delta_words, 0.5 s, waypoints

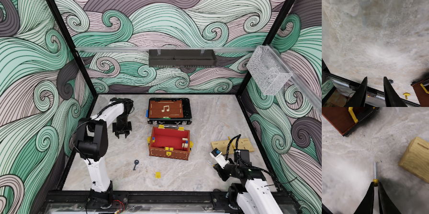R 294 841 295, -34 83 44, 79 -1 62, 10. L -228 784 450, -16 97 -16, 95 20 23, 34. Camera 871, 0 76 65, 100 0 0

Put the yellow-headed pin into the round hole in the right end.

R up 6 near 1 tipaway 0 close 10 L right 0 tipaway 0 open 1
